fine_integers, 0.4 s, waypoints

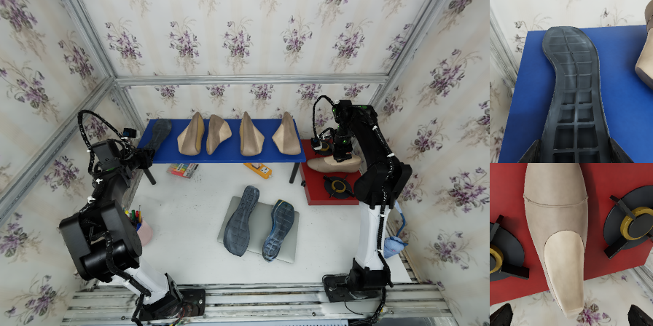R 476 -368 180, 20 -25 -95, 96 -15 24, 94. L 492 424 222, 89 -17 -42, -18 -98 2, 54. Camera -74 83 789, 64 -6 -76, -8 -100 1
47572,-36822,18021,21682,18019,-58,9384,49202,42420,22182,25434,-2129,16248,5361

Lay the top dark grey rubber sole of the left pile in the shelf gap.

47573,-36813,18021,21680,18021,-57,9460,49597,42530,22055,25460,-2095,16411,1214
